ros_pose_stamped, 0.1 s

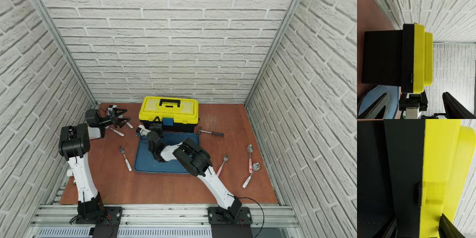R 471 61 130, 100 -4 -2, 2 2 100, 53. L 512 256 137, 41 -91 0, 2 1 100, 71. Camera -121 -58 895, 62 -1 -78, 0 -100 1
right_pose: {position: {x: 0.4709, y: 0.0609, z: 0.1296}, orientation: {x: 0.510, y: 0.498, z: 0.482, w: 0.509}}
right_gripper: {position: 0.0531}
left_pose: {position: {x: 0.5115, y: 0.2558, z: 0.1372}, orientation: {x: 0.690, y: 0.156, z: 0.139, w: 0.693}}
left_gripper: {position: 0.0707}

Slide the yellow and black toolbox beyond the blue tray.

right_pose: {position: {x: 0.4708, y: 0.0637, z: 0.1306}, orientation: {x: 0.505, y: 0.503, z: 0.487, w: 0.505}}
right_gripper: {position: 0.0112}
left_pose: {position: {x: 0.5114, y: 0.2558, z: 0.1372}, orientation: {x: 0.690, y: 0.156, z: 0.138, w: 0.693}}
left_gripper: {position: 0.0724}
